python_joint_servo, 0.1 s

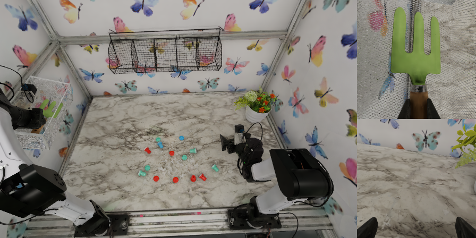R joints 0 91 12 61 -12 -7, 353 -274 90, 94 19 -28, 21 -98 5, 93. L joints 38 94 111 -78 10 34, 304 502 312, 49 16 -86, 5 -99 -16, 21. Camera -101 -6 808, 62 -1 -78, -4 -100 -1
right.servo_j([-0.005, 1.584, 0.211, 1.069, -0.201, -0.128])
right.gripper.move(0.093)
left.servo_j([0.659, 1.639, 1.946, -1.369, 0.177, 0.595])
left.gripper.move(0.021)

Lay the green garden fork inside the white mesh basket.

left.servo_j([0.670, 1.627, 1.933, -1.364, 0.204, 0.597])
left.gripper.move(0.000)
